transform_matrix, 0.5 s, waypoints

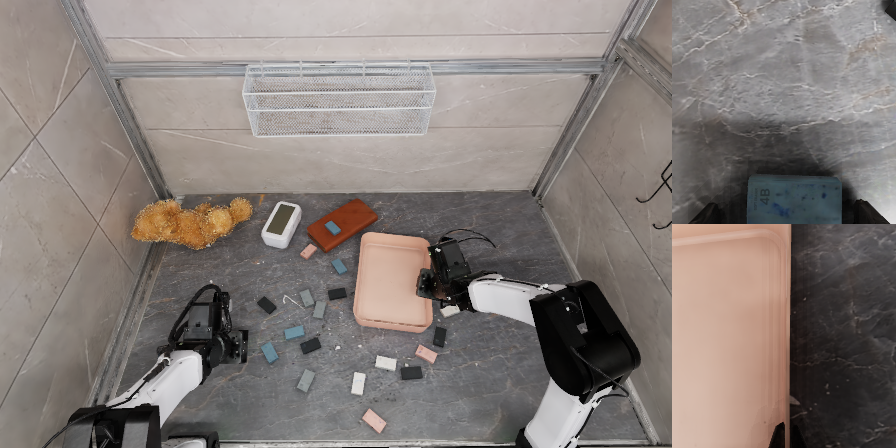R 405 -179 30, 56 8 -82, -14 -97 -19, 2. L 259 308 15, 48 1 -88, 0 -100 0, 65. Camera -122 55 885, 65 0 -76, -1 -100 -1
right matrix: 0.816 -0.137 0.562 0.405 -0.222 -0.971 0.085 -0.179 0.535 -0.194 -0.823 0.030; gripper: 0.002
left matrix: 0.878 0.004 0.479 0.259 0.001 -1.000 0.005 0.308 0.479 -0.004 -0.878 0.015; gripper: 0.065

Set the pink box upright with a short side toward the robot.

right gripper: 0.000
left matrix: 0.871 -0.014 0.491 0.264 -0.012 -1.000 -0.007 0.306 0.491 0.000 -0.871 0.015; gripper: 0.064
